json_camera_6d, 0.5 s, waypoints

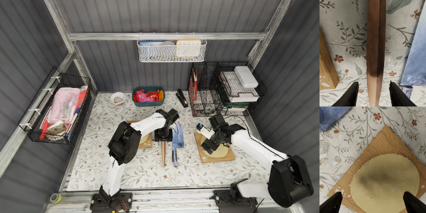R 282 206 861, -9 40 91, 68 -64 35, 88. L 22 208 914, 0 64 77, 100 0 0, 46. Camera 882, -1 -63 -77
{"right": {"position": [0.282, 0.206, 0.861], "rotation": [-0.725, -0.654, 0.218, 0.684, -0.641, 0.349], "gripper": 0.088}, "left": {"position": [0.022, 0.208, 0.914], "rotation": [-0.001, -0.767, 0.642, 1.000, 0.000, 0.000], "gripper": 0.046}}

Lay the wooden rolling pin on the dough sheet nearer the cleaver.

{"right": {"position": [0.282, 0.206, 0.861], "rotation": [-0.725, -0.654, 0.218, 0.684, -0.641, 0.349], "gripper": 0.088}, "left": {"position": [0.023, 0.223, 0.934], "rotation": [0.008, -0.769, 0.639, 1.000, 0.004, -0.008], "gripper": 0.044}}
